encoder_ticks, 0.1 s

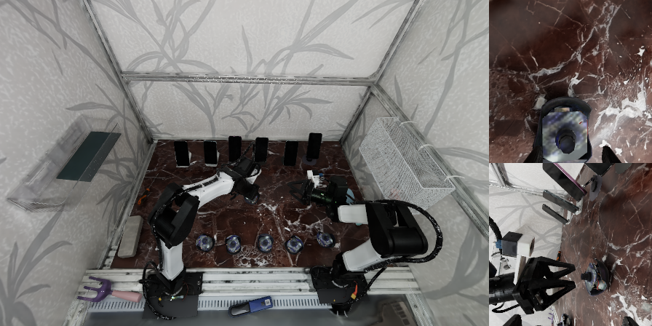R joints -1 89 24 41 -58 57, 325 -166 120, 50 84 -21, 7 -29 -96, 73. L joints -38 107 76 -30 8 -6, 338 4 79, 27 -40 -88, -59 -79 17, 46. Camera -122 76 854, 63 -5 -78, -4 -100 3
2038,3057,2323,2513,1388,2702,73,1615,3269,2908,1705,2142,1976,46

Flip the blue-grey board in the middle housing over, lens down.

2038,3057,2323,2513,1388,2702,72,1580,3296,2937,1680,2046,2013,46
